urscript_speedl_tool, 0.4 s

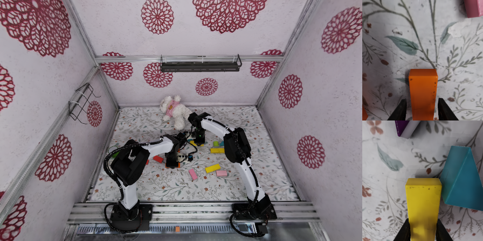R 108 862 525, 1 100 0, 8 0 100, 29. L -59 863 378, 0 100 -1, 1 -1 -100, 41. Camera 887, -1 77 64, 100 1 0

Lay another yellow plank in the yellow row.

speedl(in_tool([-0.025, -0.015, -0.117, -0.09, 0.07, -0.01]), a=5) # right
rq_move(193) # right
speedl(in_tool([-0.046, -0.010, -0.115, 0.01, 0.00, -0.25]), a=5) # left
rq_move(141) # left
